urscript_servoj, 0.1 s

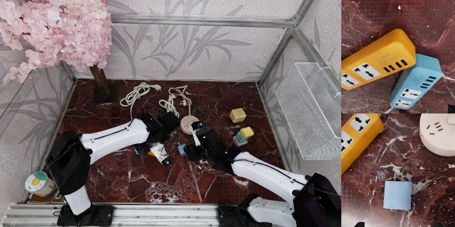R joints 39 72 35 -15 2 19, 255 -107 100, 51 36 -78, 37 -91 -18, 60. L joints -50 103 79 -59 -19 94, 268 69 111, 31 13 -94, -58 81 -8, 92. Camera -94 1 854, 57 -2 -82, 0 -100 2
servoj([0.6740, 1.2482, 0.6147, -0.2577, 0.0343, 0.3370]) # right
rq_move(90) # right
servoj([-0.8665, 1.7992, 1.3744, -1.0350, -0.3276, 1.6465]) # left
rq_move(2) # left

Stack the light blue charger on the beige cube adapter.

servoj([0.7972, 1.2099, 0.5988, -0.3181, 0.2393, 0.4301]) # right
rq_move(89) # right
servoj([-0.8128, 1.7141, 1.2962, -0.9918, -0.2789, 1.6434]) # left
rq_move(0) # left
